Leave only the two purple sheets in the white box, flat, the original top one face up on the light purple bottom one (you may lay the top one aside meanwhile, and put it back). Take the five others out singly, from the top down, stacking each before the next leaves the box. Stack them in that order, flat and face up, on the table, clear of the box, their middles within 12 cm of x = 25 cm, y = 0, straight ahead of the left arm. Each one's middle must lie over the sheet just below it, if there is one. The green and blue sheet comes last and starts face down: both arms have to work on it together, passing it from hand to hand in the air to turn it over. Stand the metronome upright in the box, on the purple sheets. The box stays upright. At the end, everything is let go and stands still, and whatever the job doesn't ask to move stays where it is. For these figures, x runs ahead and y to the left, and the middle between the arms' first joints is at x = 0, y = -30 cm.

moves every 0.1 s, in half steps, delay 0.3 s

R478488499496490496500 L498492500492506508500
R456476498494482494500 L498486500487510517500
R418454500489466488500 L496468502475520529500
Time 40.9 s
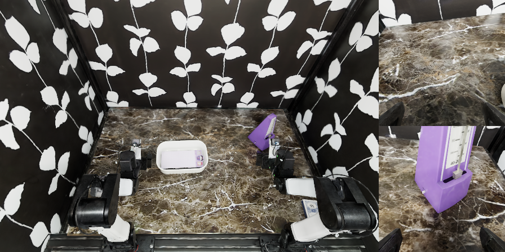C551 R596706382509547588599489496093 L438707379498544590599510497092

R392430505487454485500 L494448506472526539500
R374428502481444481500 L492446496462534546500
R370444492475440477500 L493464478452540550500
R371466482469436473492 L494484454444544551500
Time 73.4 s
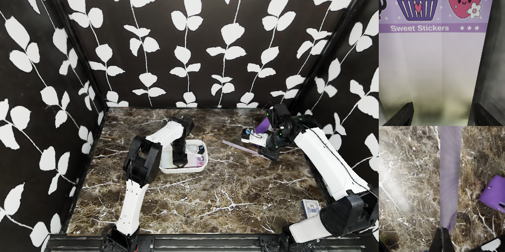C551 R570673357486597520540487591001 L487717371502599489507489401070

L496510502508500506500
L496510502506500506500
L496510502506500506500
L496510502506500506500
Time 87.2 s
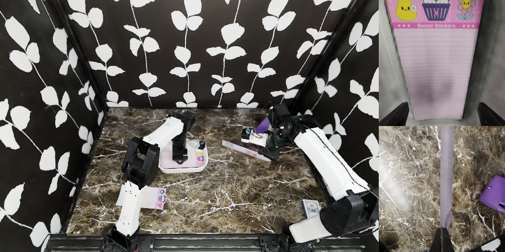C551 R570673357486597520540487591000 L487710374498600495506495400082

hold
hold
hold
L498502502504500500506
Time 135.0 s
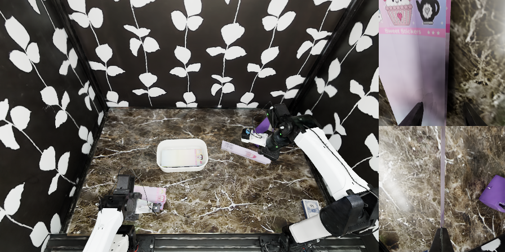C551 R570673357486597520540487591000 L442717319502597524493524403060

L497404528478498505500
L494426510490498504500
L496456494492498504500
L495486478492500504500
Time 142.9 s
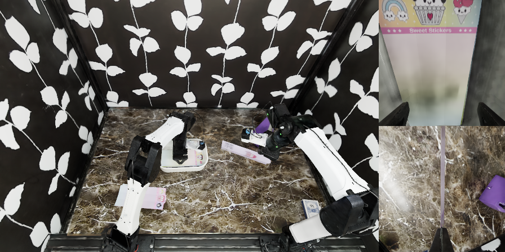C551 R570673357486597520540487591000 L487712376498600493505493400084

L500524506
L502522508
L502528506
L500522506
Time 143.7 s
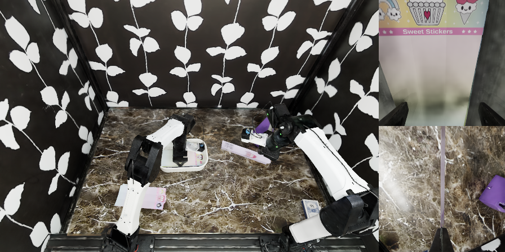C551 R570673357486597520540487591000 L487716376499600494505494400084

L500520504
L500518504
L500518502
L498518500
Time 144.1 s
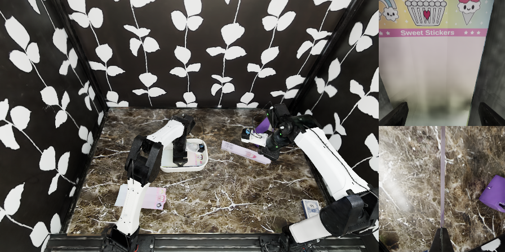C551 R570673357486597520540487591000 L487717376499600494505494400084

L498518502
L498516500
L500512500
L498512500
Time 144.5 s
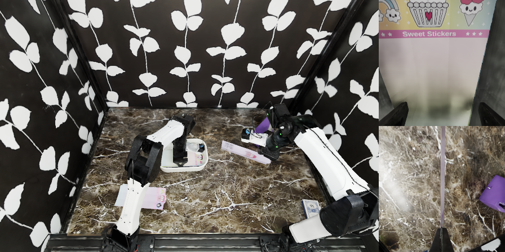C551 R570673357486597520540487591000 L487718376499600494504494400084

L498510498
L498508498
L498508498
L498508498
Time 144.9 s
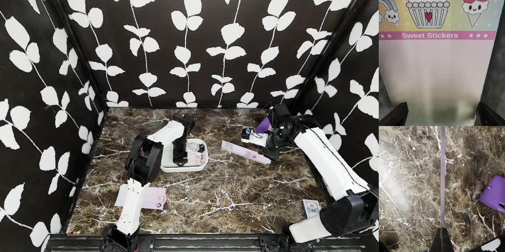C551 R570673357486597520540487591000 L488718376499600495504495400084

L498506498
L498506498
L498506498
L498504498494500500500
L498500498490500500500
L498500500490500500500
L498502502492500500500
L498502502494498498493
L498504504496498498493
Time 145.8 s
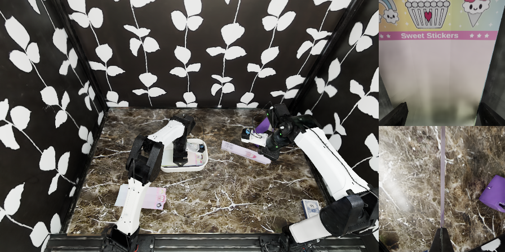C551 R570673357486597520540487591000 L488718376498600493503493400084

L500504504498498498495
L500504504
L500504504
L500504504
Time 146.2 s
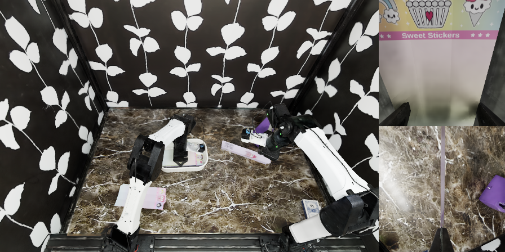C551 R570673357486597520540487591000 L487718376497600491503491400078

L500504504
L500504504
L500504504
L500504504
L500504496496498496495
L499502488494498496495
L502502490494498496500
L499502488492498496494
L501502484490498496494
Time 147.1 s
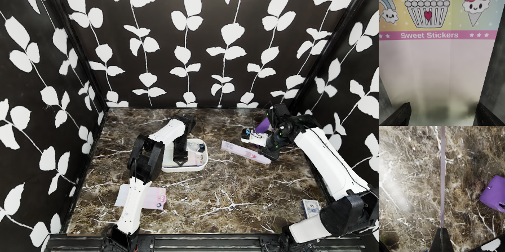C551 R570673357486597520540487591000 L487718376497600490503491401074

L501502484488498497490
L501502484486498497493
L501502484484498497490
L501500486484498497494
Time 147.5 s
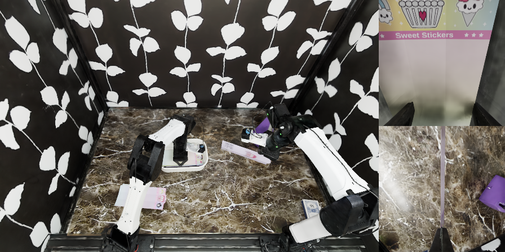C551 R570673357486597520540487591000 L487718375498599489503489401066

L501500486490498496504
L501502488498498496505
L502504490510498496505
L500508494520498497500
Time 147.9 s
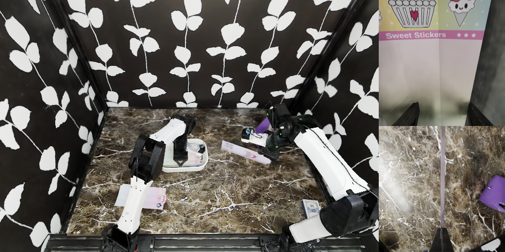C551 R570673357486597520540487591000 L487718374497599484504484401059

L500508496522498499500
L498508500522498501500
L498506500516496501492
L498504502510496502492
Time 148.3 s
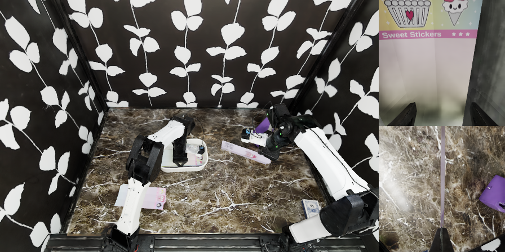C551 R570673357486597520540487591000 L487718373499600492503492400064

L498502498502496500495
hold
hold
hold
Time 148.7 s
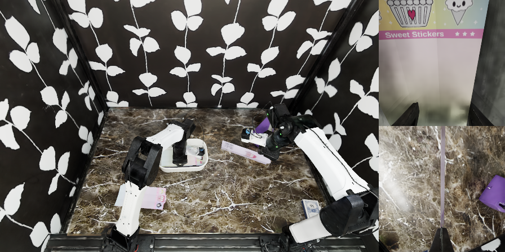C551 R570673357486597520540487591000 L487719373499600498502498400057

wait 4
L500500496494496500500
L500498496490496500500
L500498492486496501487
L501498486486496499488
L503500484488496497484
L503500486490496496490
L503500484492496496484
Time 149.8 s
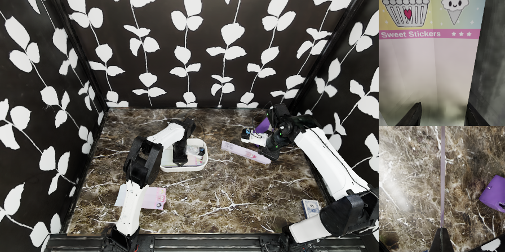C551 R570673357486597520540487591000 L487719373497600494502494400046

L503498486494496498489
L503498488500496498484
L503496488504496498488
L502494490510496498485
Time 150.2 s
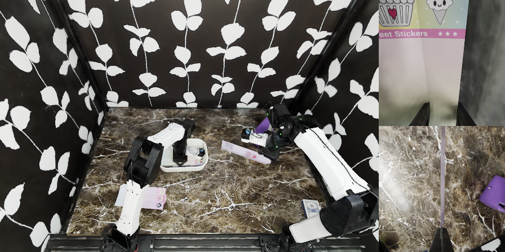C551 R570673357486597520540487591000 L487719370498599490502490401027

L500492494516498499490
L500488498520498501485
L502484502522498501489
L502480506520498501494
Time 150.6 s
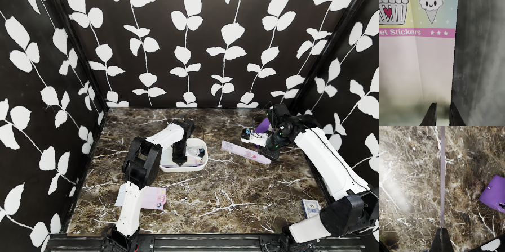C551 R570673357486597520540487591000 L487717369499600493504493400012

L505468512520498499500
L509428528524498495500
L508402534524496493500
L508386534528496493500
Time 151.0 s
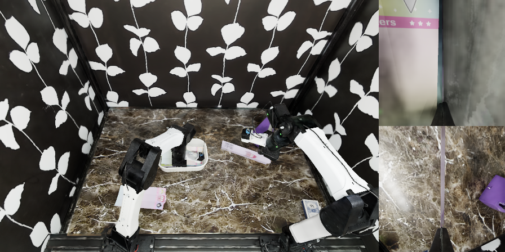C551 R570673357486597520540487591000 L486719367495600497502497400000

L509372532532496493500
L507390520528496493500
L507412512520496493500
L508432508516496491500
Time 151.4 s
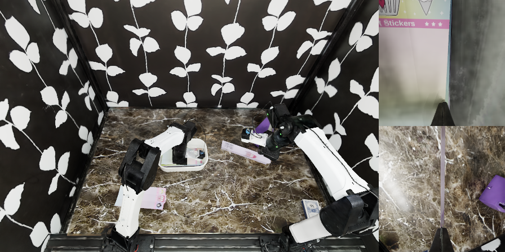C551 R570673357486597520540487591000 L486714370495600504502504400000

L508440508514496491500
L508442510514496491500
L508442510514496491500
L508444510514496491500
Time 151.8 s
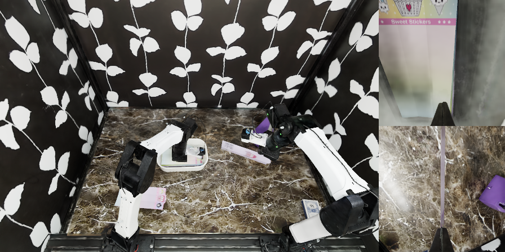C551 R570673357486597520540487591000 L486710371494600507502507400000

L508456508510498494500
L506476504506498496500
hold
L500510498
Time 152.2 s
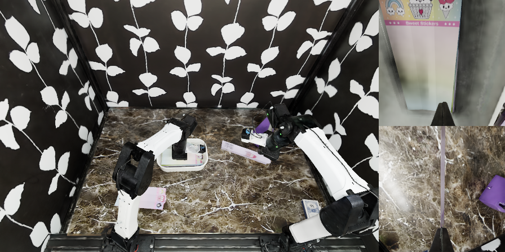C551 R570673357486597520540487591000 L487703372497599513504513401000

L500510498
L500510498
L500510498
L500510498
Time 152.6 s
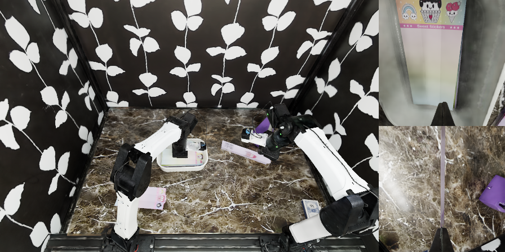C551 R570673357486597520540487591000 L487702372498599514504514401000

L500508498
L498508498
L500508498
L500508498
L500508498
L500508498
L500506498
L500506500
L500504500
L500504500
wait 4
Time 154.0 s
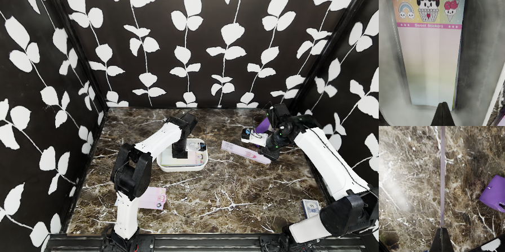C551 R570673357486597520540487591000 L487702372498599513504513401000

hold
L500502502498502500514
L500502504496502500509
L500504508492502498523
L503500512490500498515
L505494516490502496527
L499490516490500496518
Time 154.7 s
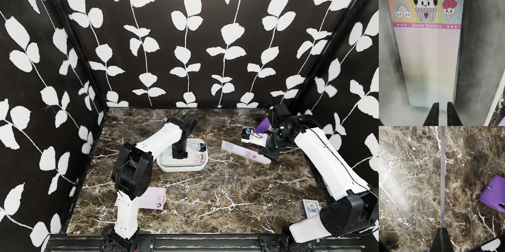C551 R570673357486597520540487591000 L487705371497599510504510401016

L495496514488500499527
L493502514486500499518
L495508512486502499525
L494510510486502499516
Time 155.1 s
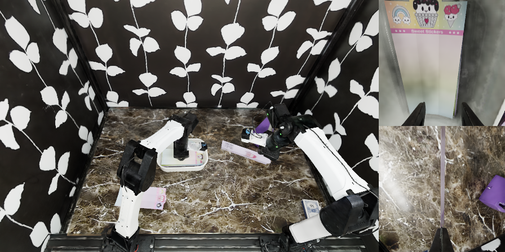C551 R570673357486597520540487591000 L488706374498600505504505400051

L494506508490502498509
L494504508492502498500
L494498506494502498500
L494500508494502498506
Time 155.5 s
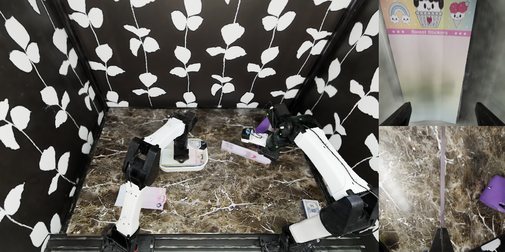C551 R570673357486597520540487591000 L489710376498600498504498400076

L494500510494500498506
L494500510
L494496506
L494492504
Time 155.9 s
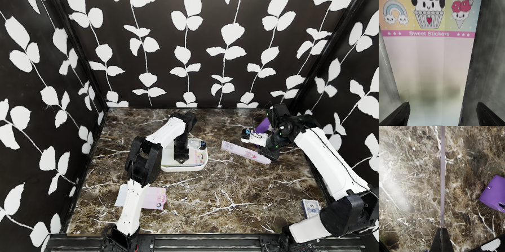C551 R570673357486597520540487591000 L489712376498600495504495400082

L494488502
L494488504
L494488504
L494488504
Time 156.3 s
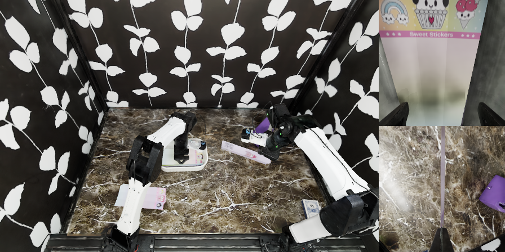C551 R570673357486597520540487591000 L488713377498600494504494400082

L494490504
L496494502
hold
hold
hold
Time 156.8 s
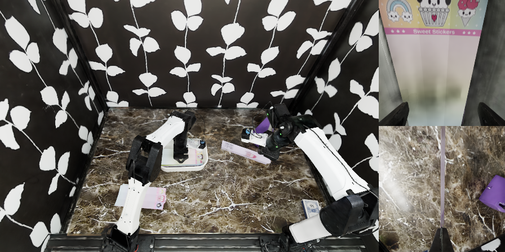C551 R570673357486597520540487591000 L488711377498600494504494400082

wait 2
L500502502498504500500
L500506502498506500500
L500518502498506500500
L498528498
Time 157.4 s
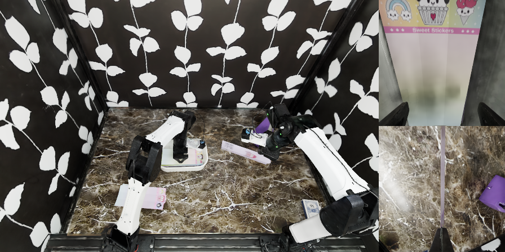C551 R570673357486597520540487591000 L488711377498600494504494400082

L498526498
L498530498
L498532498
L498534498
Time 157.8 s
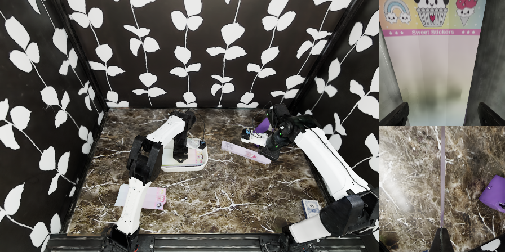C551 R570673357486597520540487591000 L488712378498600493501493400082

L498530500
L498530500
L498530500
L498528498
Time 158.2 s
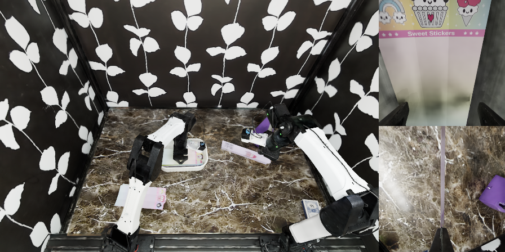C551 R570673357486597520540487591000 L488715378498600493501493400082

L498524498
L498520498
L498516498
L496516496
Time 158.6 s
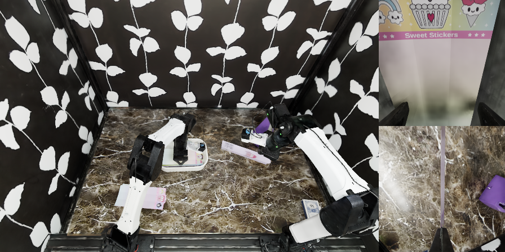C551 R570673357486597520540487591000 L488717378498600493501493400082

L498512496
L498510498
L498510496
L498510496
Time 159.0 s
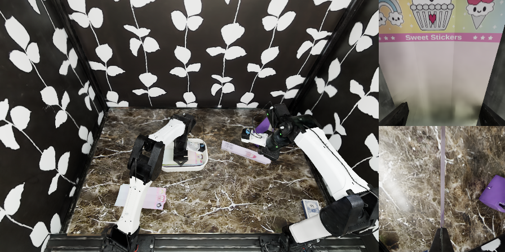C551 R570673357486597520540487591000 L488718378498600493501493400082

L498508496
L498508496500500500500
L498510496506500500500
L498512496512500499500
L498512496514500501500
L498512496516500503500
L498512496514500505500
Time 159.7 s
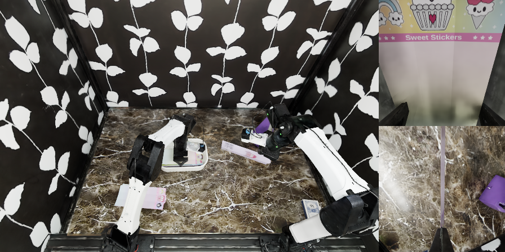C551 R570673357486597520540487591000 L488718378500600496501496400082

L494512498514500505500
L494510498508498506500
L494510498506498508500
L496510498502498508500
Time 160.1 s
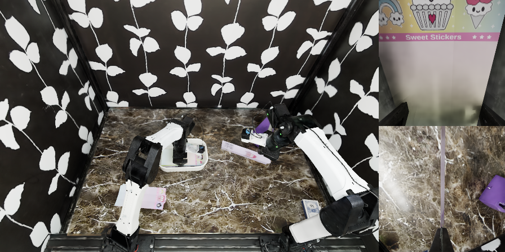C551 R570673357486597520540487591000 L488719378502600503501503400082

L494510496502498508500
L494510494502498508500
L494510494502498508500
L494510494502498508500
L494510494500498508500
L494510494500498508500
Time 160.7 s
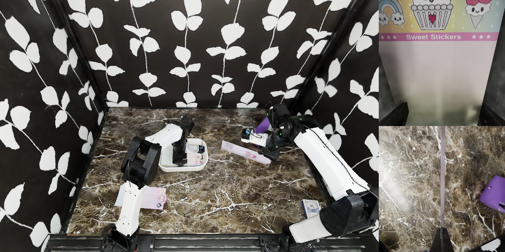C551 R570673357486597520540487591000 L488719378502600504501504400082

L496508492496498508495
L496506492492498508495
L496504490486498509492
L495502488482498507495
L497502482482500507491
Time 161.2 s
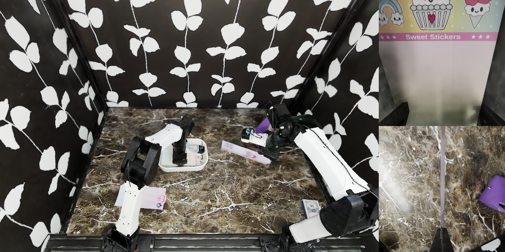C551 R570673357486597520540487591000 L488719377502600503500503400078

L499502478480500505493
L499502478480500503490
L499502478480498503494
L499502478482498503491
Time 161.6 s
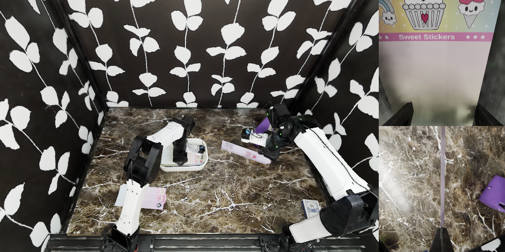C551 R570673357486597520540487591000 L488718377500600497500497400068

L499502478482498501494
L497504480488500501504
L497504482494498502506
L497506484504500502500
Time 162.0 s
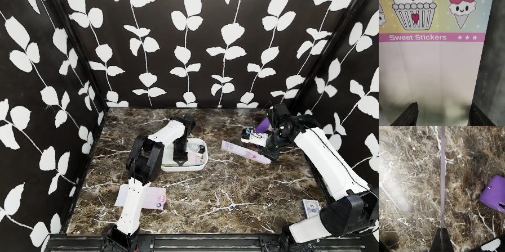C551 R570673357486597520540487591000 L488718375499600491500491400057

L497510488514500503500
L498510490520500503500
L496512492524498505500
L496508494516498507492
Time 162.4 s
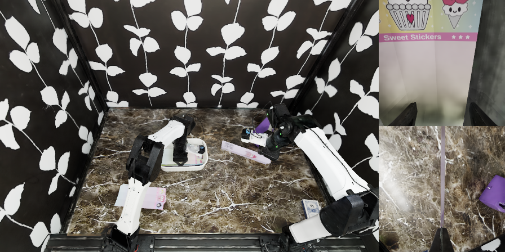C551 R570673357486597520540487591000 L488719374501600493501493400062

L496506494508498508492
L496504494502496508495
L496504494502496506500
L496504494502496506500
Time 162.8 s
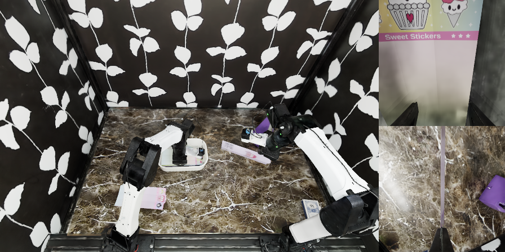C551 R570673357486597520540487591000 L488719374501600502500502400056

L496504494502496506500
L496504494502496506500
L496504494502496506500
L496504494502496506500
L496504494502496506500
L496504494500496506495
L496504494500498506495
L496502494494498506493
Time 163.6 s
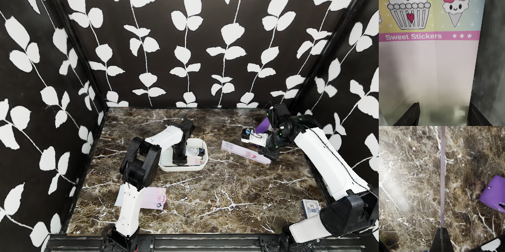C551 R570673357486597520540487591000 L488719374501600502500502400055

L498500492486498505495
L498500492480498505493
L500500492478498503495
L500500492482498501500
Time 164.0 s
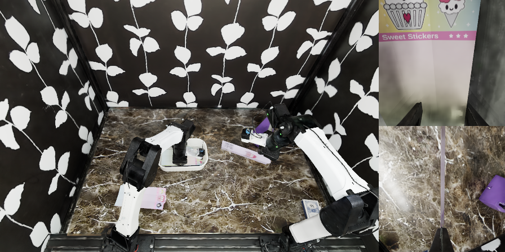C551 R570673357486597520540487591000 L488719373500600500500500400048

L498502492488498501500
L500504492492500502500
L500504492
L498504494
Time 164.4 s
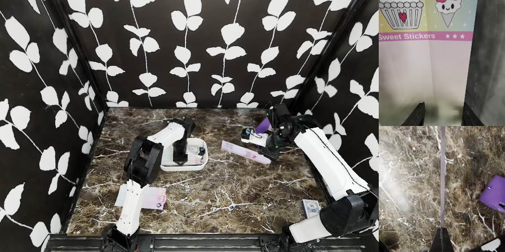C551 R570673357486597520540487591000 L488719373499600493501493400043

L498504492
L498504494
L498504494
L498504494
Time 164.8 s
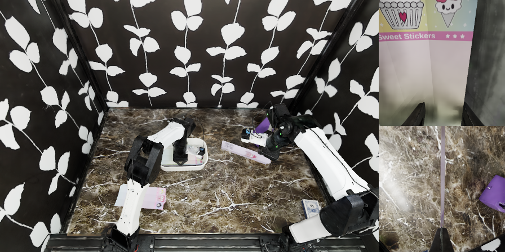C551 R570673357486597520540487591000 L488719373499600492501492400043

L500504494
L500504494
L498504494
L498504494
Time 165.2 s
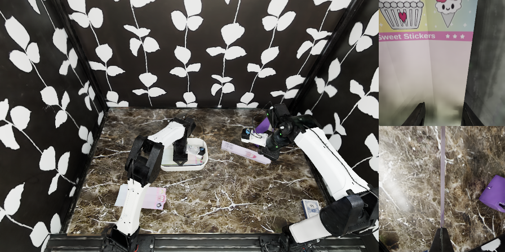C551 R570673357486597520540487591000 L488719373499600491501491400043

L498502494
L500502492498500500492
L500504490496500500492
L499502488498500500486
L500500490500500500490
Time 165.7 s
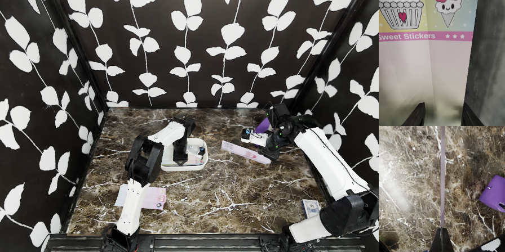C551 R570673357486597520540487591000 L488719373499600491501491400040

L498498490504500502484
L498494492510498502488
L496490496516498501485
L496488500520500503490
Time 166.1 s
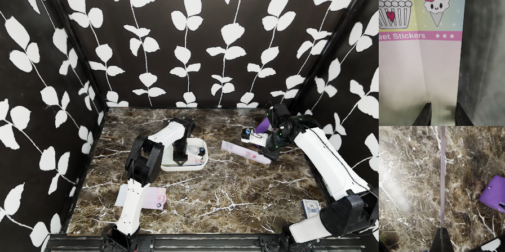C551 R570673357486597520540487591000 L488718371499599488501488401024

L496484502522500503485
L496482506524500505489
L496478508524500505493
L496476510522500505500
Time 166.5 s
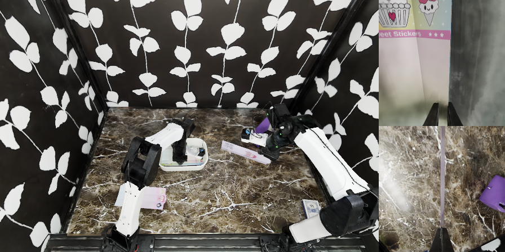C551 R570673357486597520540487591000 L488716370501600494502494400009

L497454516520500505500
L497434520520500503500
L499418522524500503497
L499404524528500501497
